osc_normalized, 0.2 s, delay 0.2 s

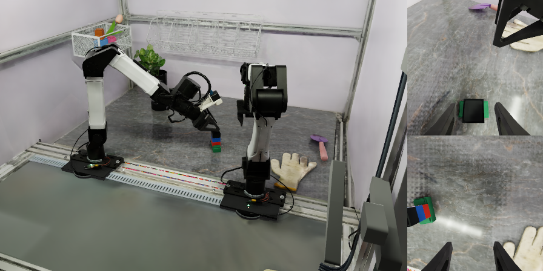R 254 -219 128, 30 11 -95, 32 -95 -1, 52. L 229 -91 109, 40 -69 -60, -87 -50 0, 50. Camera -901 -447 735, 82 29 -49, 33 -94 0

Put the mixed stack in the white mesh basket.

[0.000, 0.000, 0.000, 0.000, 0.000, 0.000, -0.13, -0.001, 0.000, -0.002, 0.000, 0.000, 0.000, -0.08]
